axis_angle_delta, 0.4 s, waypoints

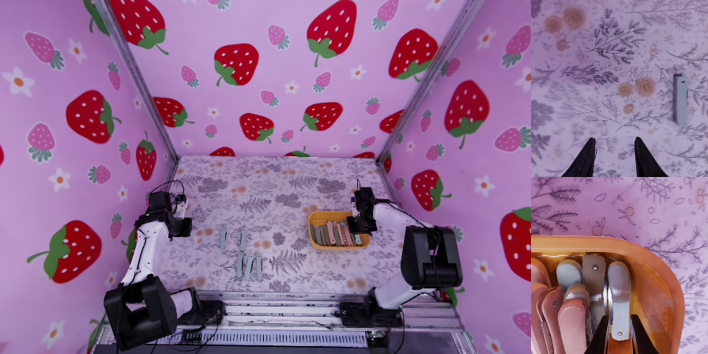R 303 -329 47, 17 -16 -97, 1 -99 16, 18. L 261 368 126, 36 -1 -93, -1 -100 1, 34. Camera -104 52 895, 63 1 -78, 1 -100 0

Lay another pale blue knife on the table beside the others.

right position: -0.1 -0.2 -2.4; rotation: 0.58 0.52 0.63 0.8; gripper: 1.9
left position: 0.0 0.0 0.0; rotation: -0.02 -0.94 -0.35 0.1
